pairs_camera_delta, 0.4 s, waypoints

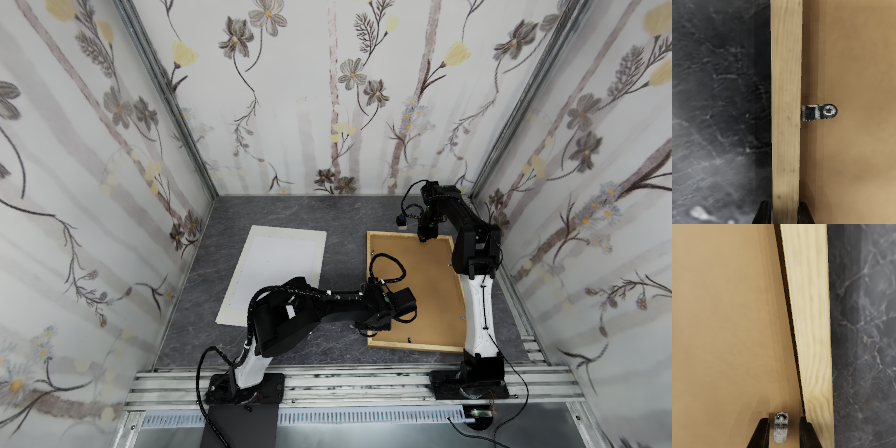R 336 54 1065, -2 62 79, 23 -76 61, 13. L 106 301 858, 0 42 91, 100 6 -3, 13. Camera 880, 1 -64 -77

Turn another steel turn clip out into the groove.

R: position x=+3 y=-13 z=-21 rotation rx=-1.2 ry=+12.2 rz=+15.0 grip=-1 | L: position x=+0 y=+0 z=+0 rotation rx=-0.1 ry=-0.1 rz=+0.0 grip=-13
